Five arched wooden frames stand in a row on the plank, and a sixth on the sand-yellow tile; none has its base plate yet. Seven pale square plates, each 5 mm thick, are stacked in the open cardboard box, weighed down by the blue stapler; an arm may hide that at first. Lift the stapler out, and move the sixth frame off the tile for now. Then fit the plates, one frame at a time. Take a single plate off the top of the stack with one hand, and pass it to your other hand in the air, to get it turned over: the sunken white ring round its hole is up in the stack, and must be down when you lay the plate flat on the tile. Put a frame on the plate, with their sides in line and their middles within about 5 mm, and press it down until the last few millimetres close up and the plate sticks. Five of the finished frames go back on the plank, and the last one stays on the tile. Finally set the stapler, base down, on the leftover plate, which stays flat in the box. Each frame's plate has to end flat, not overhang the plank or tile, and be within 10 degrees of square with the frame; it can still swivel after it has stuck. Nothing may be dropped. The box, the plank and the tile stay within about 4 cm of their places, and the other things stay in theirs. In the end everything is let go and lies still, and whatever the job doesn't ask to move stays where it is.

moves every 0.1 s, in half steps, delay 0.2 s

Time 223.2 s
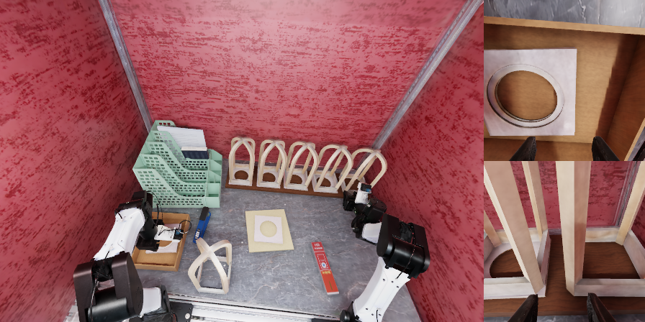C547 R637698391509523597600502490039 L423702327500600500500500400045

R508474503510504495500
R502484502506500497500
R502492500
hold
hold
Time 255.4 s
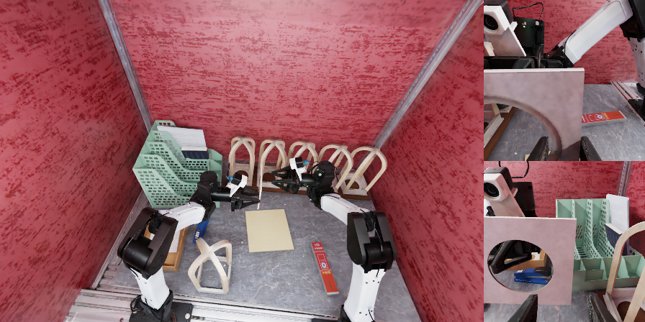C547 R534656377400499509509498600040 L521657353599499490490499401024

hold
hold
R480504504498500500500
R464506505496502500500
R454510504
R458510506494504499500
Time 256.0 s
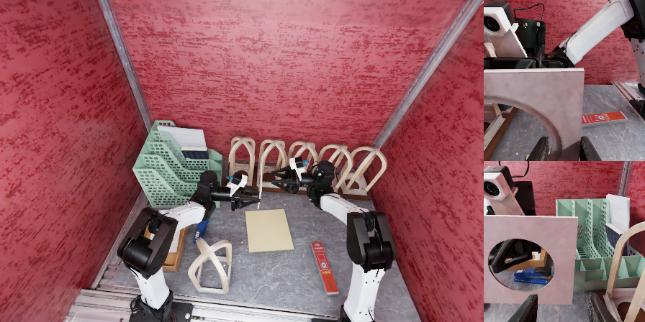C547 R533656377400498508508498600040 L521657353600499490490500400024

R477508510494506499500
R485506513496508498500
R485508513496506498500
R481508512496506498500
R479508510
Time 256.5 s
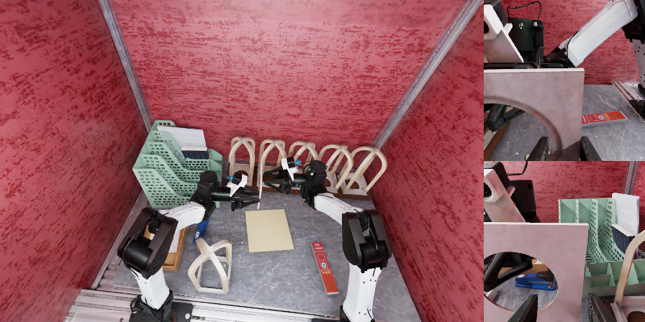C547 R526657377400499507507500600040 L521657353600499490490499400024

R481508508
R483506510
R487506509
R493506509
R497506508
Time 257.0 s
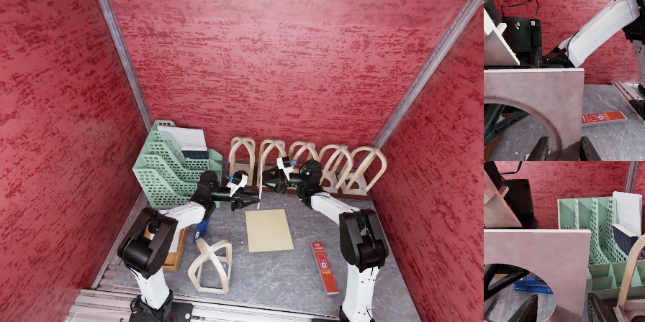C547 R523657377400499507507501600040 L521657353600499490490499400024

R499506508
R499506506
R498504504
R498504502
hold
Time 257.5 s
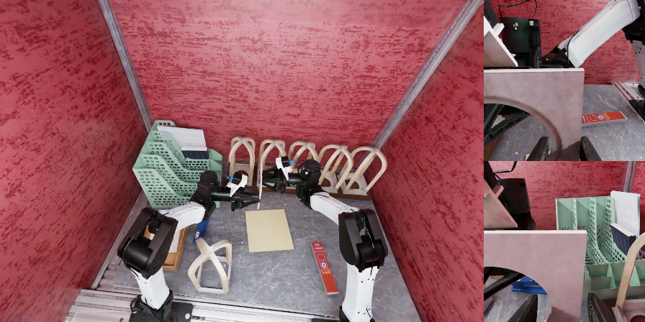C547 R522657378400499509509502600040 L521657353600499490490499400024

hold
hold
hold
R500500500500498500460
R500500500500498500460
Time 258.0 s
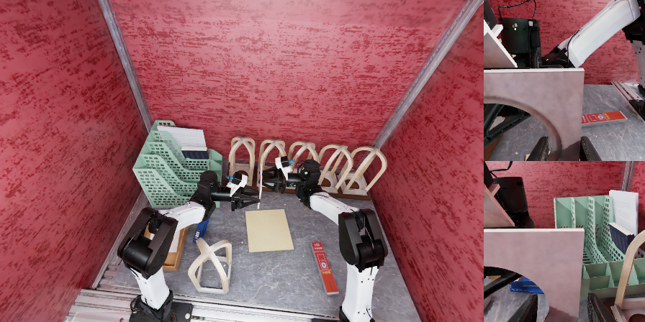C547 R522658379400500510510502600040 L521657353600499490490499400024

R500500500500500500475
R502500500500500500475
R502500500500500500475
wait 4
L500500500500502500525
L500500500500500500525
L500498500500500500521
hold
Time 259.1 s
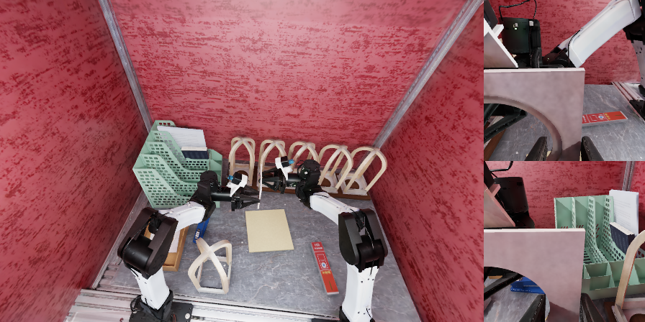C547 R522658378400500510510502600026 L521658353600499491491499400037

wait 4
R520506498499500492490 L470504503500498504500
R538512496496498482490 L440506506501494506500
R538508494496498482490 L440506502501496506500
R533500491497498472490 L431512496501486516500
R520500480498496462490 L435526488500480526500
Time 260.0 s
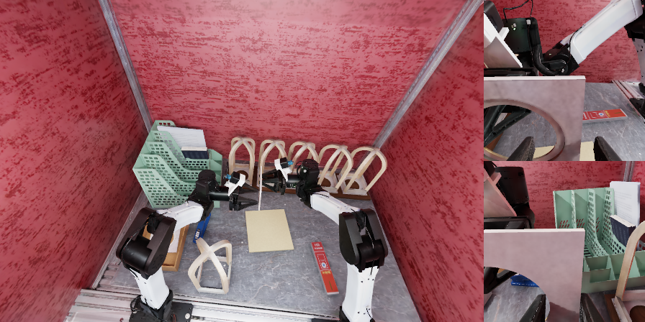C547 R523662379401505510510504599026 L517658355600501493493498400048

R514502475496492452490 L428542487497472536500
R513522469491494445490 L425556491494464541500
R515556464482494439490 L425572493486460545500
R514588458474494434490 L427580491482460546500
R514602453470494433490 L427580489482460546500
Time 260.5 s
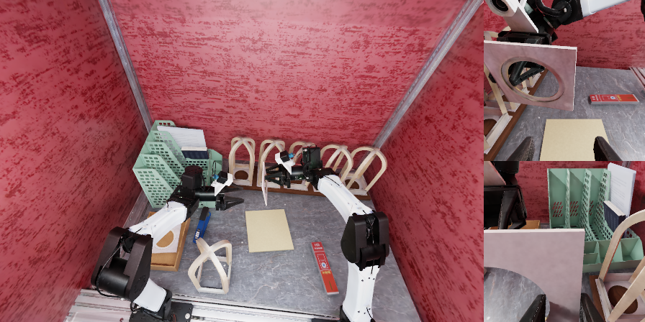C547 R527657382404525512511495599026 L505658356599515509509501400048

R513594449472492434490 L426576487482460546500
R515580450476492436490 L426574485480458544500
R516572454480494438490 L426570483478458542500
R518572454480494438490 L426570483478456540500
R520572454482496437490 L426568485475456538500
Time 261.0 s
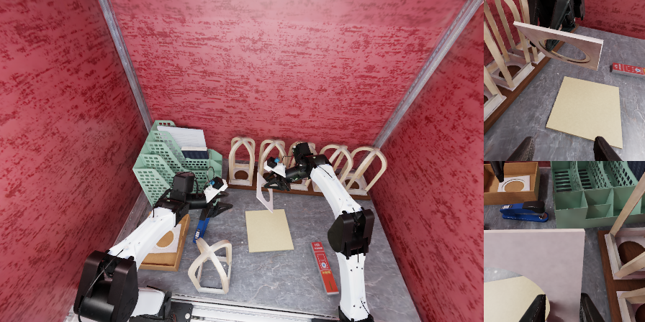C547 R528671380420560507508500600026 L492668355587540530534497406048

R522574456484496437490 L428568487474456539500
R526574453484498437490 L431566488471454537500
R526574455488498439490 L433566488469452533500
R526576455490500439490 L435562488471452531500
R528582453492502438490 L439558490469452529500
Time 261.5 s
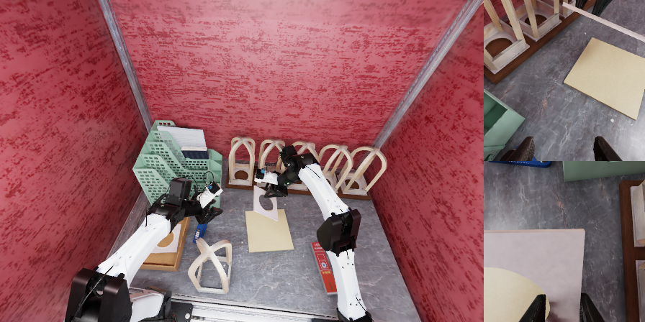C547 R530684375447585501506502600026 L481677354565562543557497418048

R530582451494504438490 L443558487469452529500
R528574455501506442490 L449554491468452527500
R527556463509506447490 L453550494470454525500
R522524480513508463490 L464536497478462518500
R516510495516508476490 L466534499478462518500
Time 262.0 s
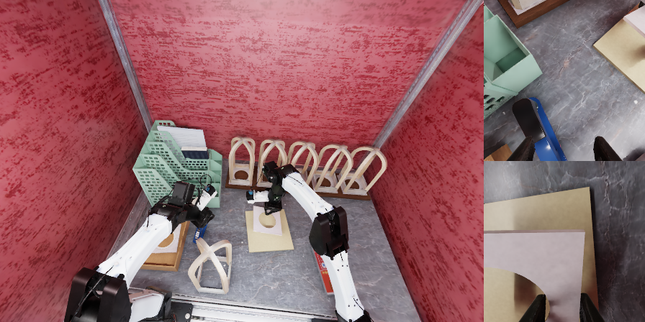C547 R533706365484598493505508600026 L471687353541580545577496437048

R510502503515508487490 L468532499477464516500
R510500501511506491490 L474528498479468514500
R504498498508504495490 L474530496477466512500
R498494496506502499490 L475530494477468512500
R497494494 L478528496479468512500
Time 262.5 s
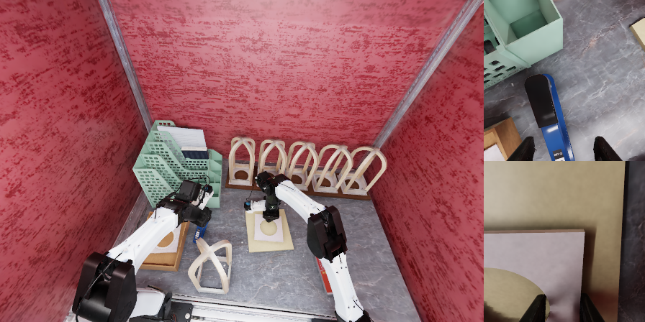C547 R535715364499600497507503600026 L466693354524589539589497454048

R497488492 L481522492485476509500
R497488492 L483518492487480507500
R497492490 L485516493487480507500
R497494490 L485520495485480507500
R497498490 L485522493483478508500
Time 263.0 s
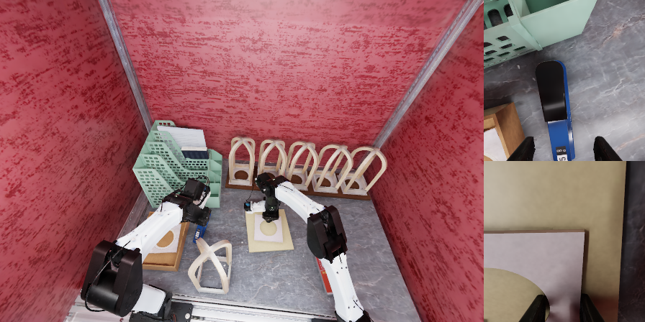C547 R535717364499600499507502600026 L464697354514593533595497468048

R497500492 L485522491483478508500
R499500490 L487514491487484507500
R499500488 L491510491492490505500
R499500488 L493504491494494505500
R499500490 L493504491496496504500
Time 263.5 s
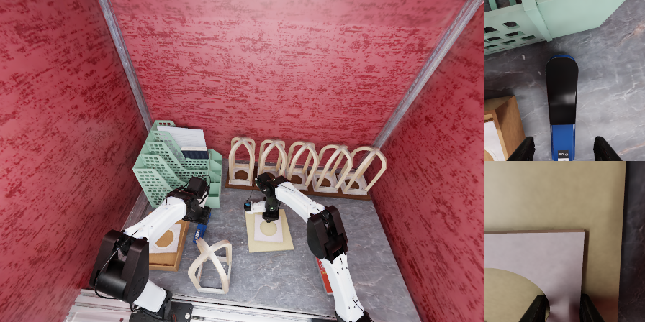C547 R535717364499600499507501600026 L462700354509596527597497478048

R499500488 L493504491496496504500
R499500490 L495504492496498504500
R497500492 L495504492
R497500492 L497502494
R499500492 L498502498
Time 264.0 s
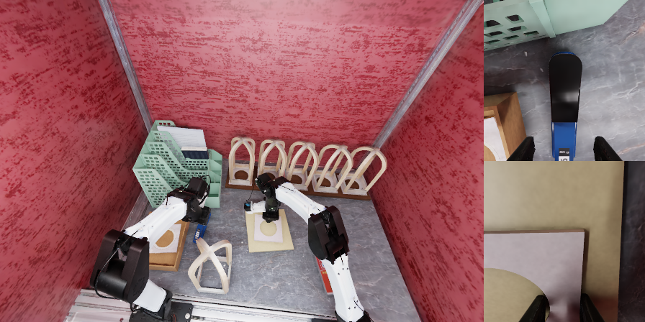C547 R535717364499600500508500600026 L462701354507596526598498479048

R497500492
R497500492
R497500492
R497500492
R499500492
R499500492498500500514
R499500492498500500514
R499500494498500500513
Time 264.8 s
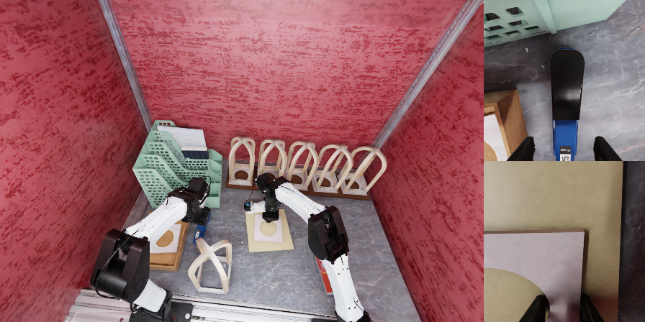C547 R535717364499600501509499600026 L461701353506597525598499480048

R502500496
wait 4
R504468500
R504436502
R491400487503502512500
R476376478510504523500
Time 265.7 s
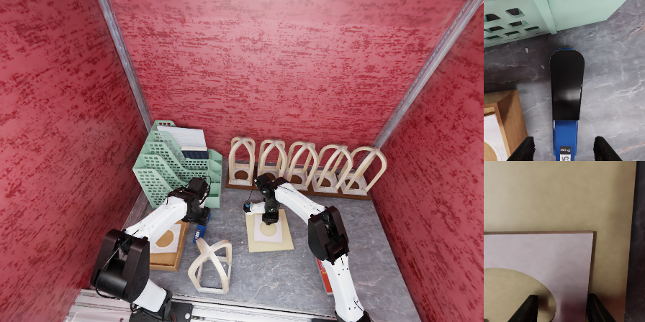C547 R535716362499600498508502600039 L461701353506597525598499480048

R461378445512506537500
R445382427515508549500
R430394422517510557500
R419404433520512560500
R415408446524514564500
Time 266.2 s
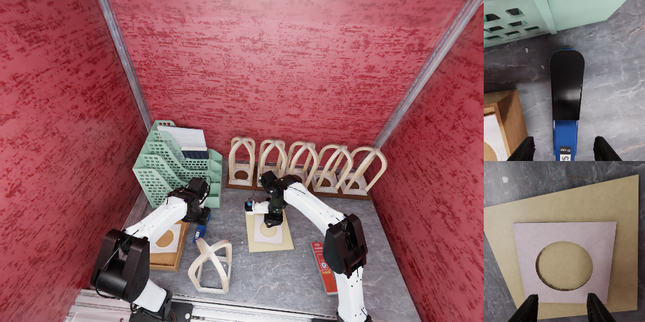C547 R531698349484599497510504599039 L461701353506597525598499480048

R413406450524514566500
R416408460524514564500
R417408472526514562500
R426418487523512554500
R424426487523514552500
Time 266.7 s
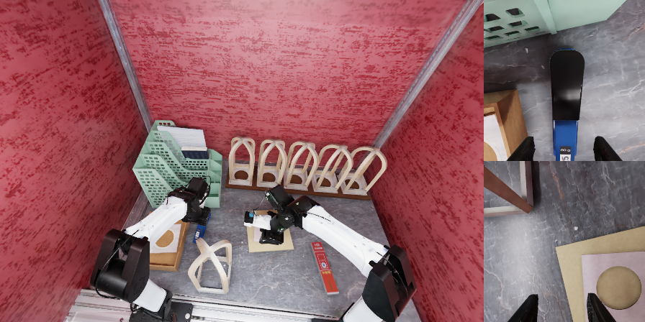C547 R521686329455589503515504599039 L461701353506597525598499480048

R425430491523514552500
R427432491523514550500
R441434510522512540500
R444432519522512538500
R448438521521510536500
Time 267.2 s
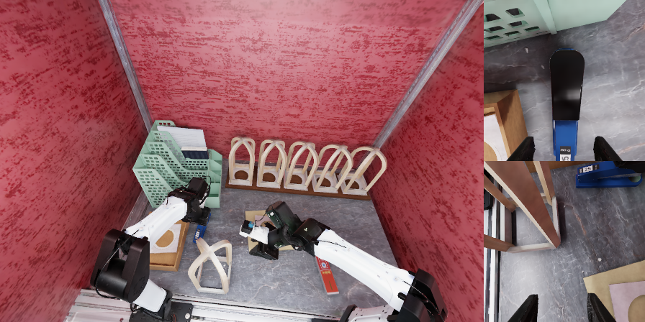C547 R511681318437577509519505598039 L461701353506597525598499480048

R453444514521510534500
R455442514521510532500
R460438520523510530500
R462438526523510528500
R466442527523510526500
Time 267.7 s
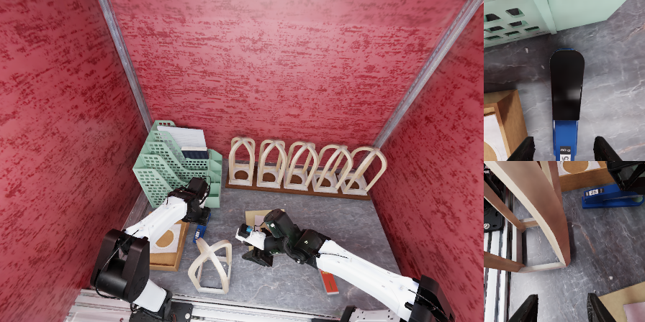C547 R506680314428569511521506598039 L461701353506597525598499480048

R468444527522510524500
R470444525522510524500
R475444529522510522500
R479444532522510520500
R481446534522510518500
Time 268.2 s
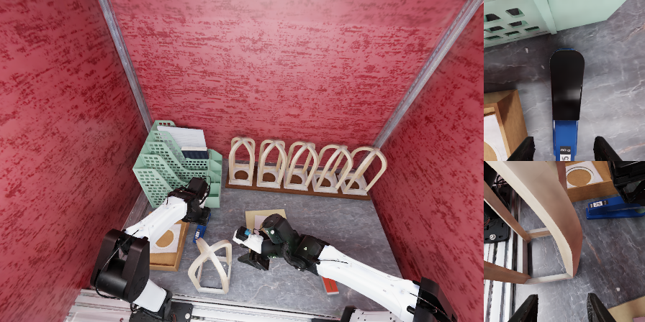C547 R502679312425564513522506597039 L461701353506597525598499480048

R483448534522510516500
R485448532520508516500
R487448531520508516500
R487452529517506514500
R488462523513506513500
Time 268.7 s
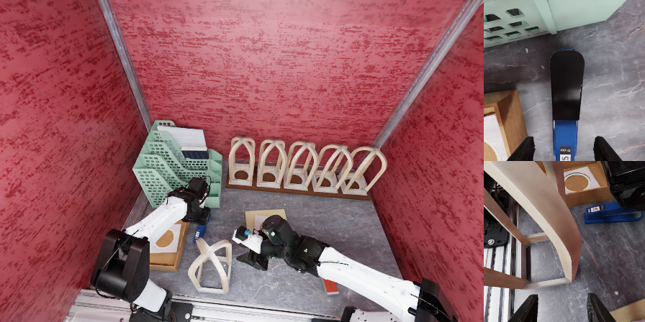C547 R501677313423562516524504597039 L461701353506597525598499480048

R492474517509504507500
R493482513507502505500
R497488506
R496490504
R498492502
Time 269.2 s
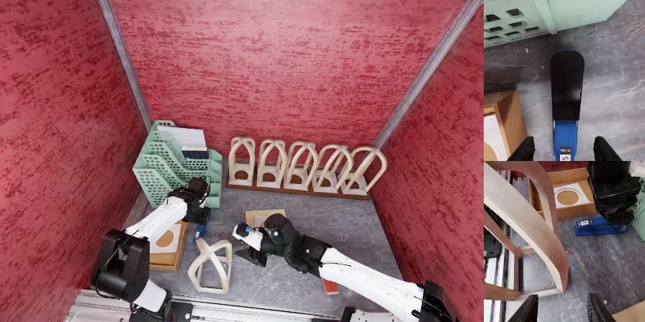C547 R500673316421557522526499597039 L461701353506597525598499480048

R500494502
hold
hold
R500504496
R500504496
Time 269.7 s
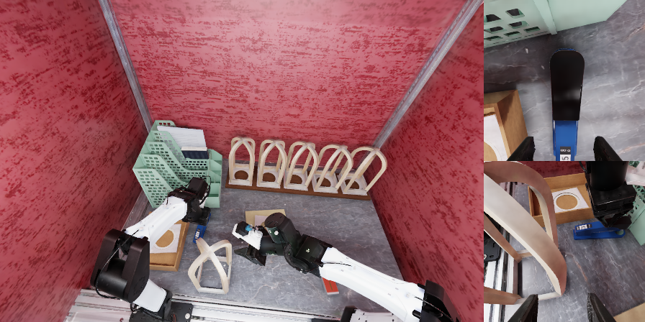C547 R499671316420556522526499597039 L461701353506597525598499480048

R502504498
hold
hold
R500502496
R500502496
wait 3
R486514499498492498505
R474524500498486498505
R466528503498482498500
R464532503500482498500
R466526501500482502500
R468516503502484504500
R468512505502486504500
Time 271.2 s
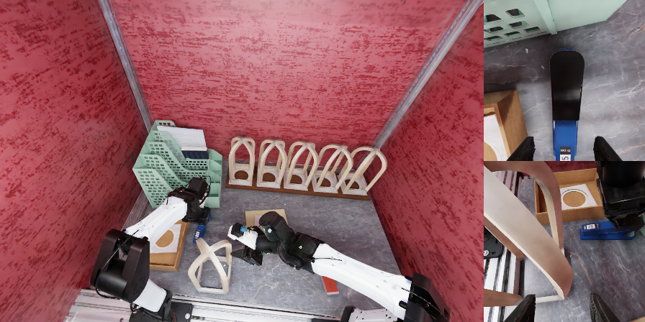C547 R496675316420558516519500598044 L461701353506597525598499480048

R470512505502488504500
R472514503502488502500
R474518502500488502500
R476516504500490502500
R482512504500492502500
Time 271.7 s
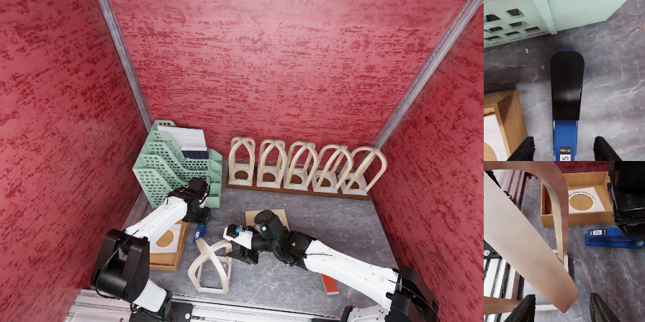C547 R492677316418557511513499599044 L461701353506597525598499480048

R486510501
R488508501
R488508503
R490508503
R492508503
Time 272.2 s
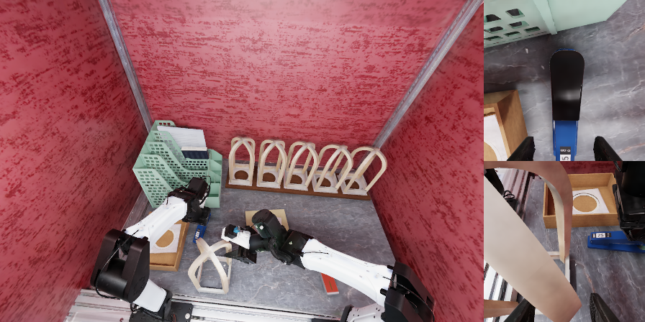C547 R491678316418556509510499600044 L461701353506597525598499480048

R496506500
hold
hold
hold
hold
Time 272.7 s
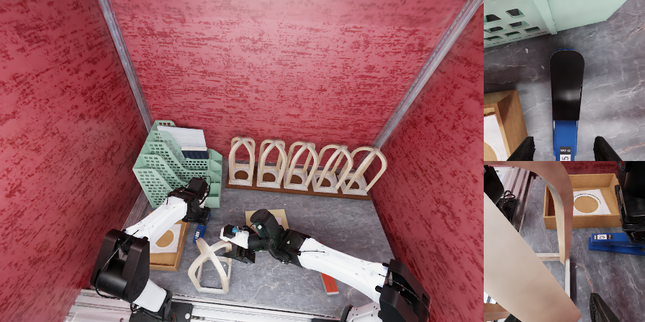C547 R490679316417556508509499600044 L461701353506597525598499480048

hold
R500502500500500498460
R500502500500500498460
R500500500500500498478
R502502500498500498481
R502502502498502498481
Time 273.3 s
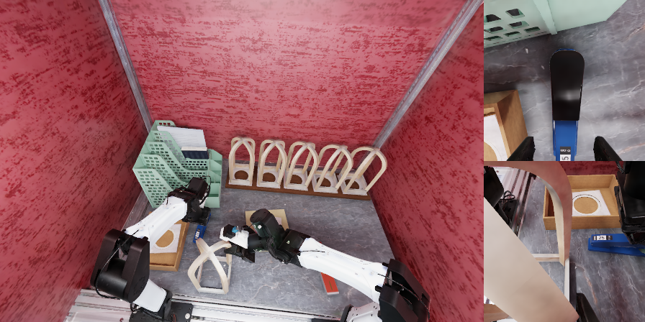C547 R490678317417556508508498600021 L461701353506597525598499480048

R502502500498502498481
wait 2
R504472500
R506442501
R532424519500500500490
R558412535
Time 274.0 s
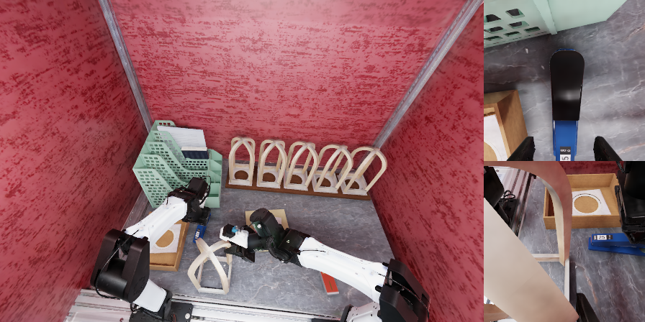C547 R490678317418557507508499600021 L461701353506597525598499480048

R579430545503496506490
R584444538503494506490
R575454525503488508490
R566458520505486510490
R563454524505484512490
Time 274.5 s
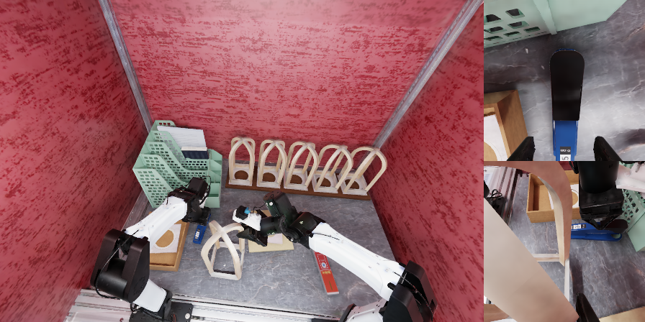C547 R502670328421560510514501599021 L461701353506597525598499480048

R559452527507486511490
R557454531505486512490
R555466533503486510490
R555478533499486508490
R555480533499486506490
